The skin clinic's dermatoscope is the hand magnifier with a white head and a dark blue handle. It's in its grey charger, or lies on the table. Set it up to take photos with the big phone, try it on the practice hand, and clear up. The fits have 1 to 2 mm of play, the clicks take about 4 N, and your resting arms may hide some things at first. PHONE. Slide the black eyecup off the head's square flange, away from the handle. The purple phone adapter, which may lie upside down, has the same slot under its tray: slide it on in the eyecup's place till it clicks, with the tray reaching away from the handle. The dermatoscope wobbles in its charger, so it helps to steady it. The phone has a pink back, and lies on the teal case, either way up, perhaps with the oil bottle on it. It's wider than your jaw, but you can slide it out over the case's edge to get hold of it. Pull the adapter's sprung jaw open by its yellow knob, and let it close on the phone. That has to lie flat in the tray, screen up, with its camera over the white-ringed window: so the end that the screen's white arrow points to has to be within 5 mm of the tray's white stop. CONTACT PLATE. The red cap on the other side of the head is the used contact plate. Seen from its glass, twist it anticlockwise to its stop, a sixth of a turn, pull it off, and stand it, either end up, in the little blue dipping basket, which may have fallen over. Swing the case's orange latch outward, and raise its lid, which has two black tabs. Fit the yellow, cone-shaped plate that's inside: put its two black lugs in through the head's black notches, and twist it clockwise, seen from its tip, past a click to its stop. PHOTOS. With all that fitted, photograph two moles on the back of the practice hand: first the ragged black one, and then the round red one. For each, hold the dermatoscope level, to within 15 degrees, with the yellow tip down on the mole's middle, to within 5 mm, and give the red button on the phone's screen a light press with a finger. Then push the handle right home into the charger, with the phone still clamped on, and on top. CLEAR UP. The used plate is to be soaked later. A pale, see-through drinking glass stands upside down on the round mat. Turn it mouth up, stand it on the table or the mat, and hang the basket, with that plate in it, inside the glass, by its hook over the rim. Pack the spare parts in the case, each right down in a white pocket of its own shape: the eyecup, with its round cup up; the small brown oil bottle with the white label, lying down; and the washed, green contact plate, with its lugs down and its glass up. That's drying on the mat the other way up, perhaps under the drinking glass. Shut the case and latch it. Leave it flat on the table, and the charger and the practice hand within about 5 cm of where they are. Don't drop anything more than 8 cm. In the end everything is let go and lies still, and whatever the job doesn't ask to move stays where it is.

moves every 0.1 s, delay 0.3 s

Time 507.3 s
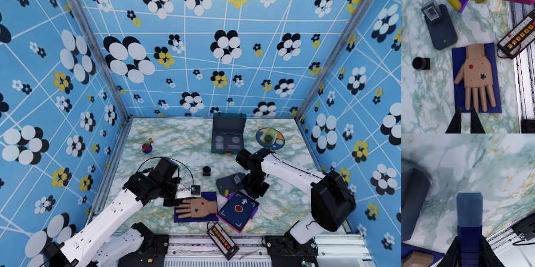C551 R557704326505598479575482437025 L485681318552584513497517402012

R475479514506503517490 L481496531505471498505
R474480517507504517490 L480496531506470498507
R474480518508504517490 L479495530506470498505
R476482516508504516490 L478495530506469497507
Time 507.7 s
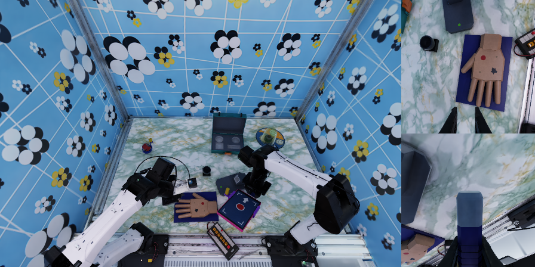C551 R555698323499596474576484437025 L479684324545586523521515403022

R480487512506503513490 L477495530507469497500
R485494507503502509490 L476495529508469497506
R490499505501501505490 L476494529508469497500
R494500503 L475494528509469496507
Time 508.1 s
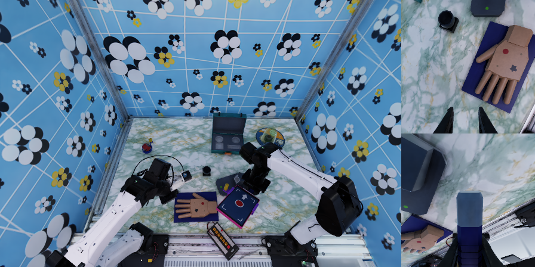C551 R552695326492597478576492436025 L473687328537587532543514411029

R498501502 L474493527510469496505
L473494526510469496507
L473493525511469496500
L472493525511469496505
